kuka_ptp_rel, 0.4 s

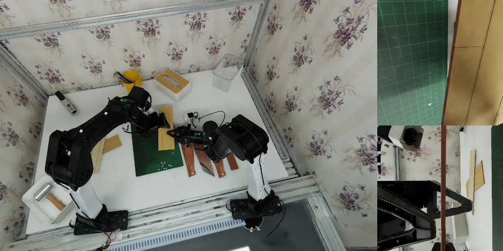R joints 29 122 38 82 -45 91, 317 18 115, 26 97 -3, -3 -2 -100, 2. L joints -26 109 83 -49 25 -36, 338 63 109, 3 -48 -88, 11 -87 48, 88. Camera -96 -36 877, 50 -3 -86, -9 -100 -1

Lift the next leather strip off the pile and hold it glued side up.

R: PTP_REL {A1 -2.30, A2 -1.73, A3 0.32, A4 -2.06, A5 -2.32, A6 -0.08}
R: GRIP(0.0)
L: PTP_REL {A1 4.22, A2 -2.99, A3 -15.98, A4 27.42, A5 13.96, A6 -9.48}
L: GRIP(88.5)
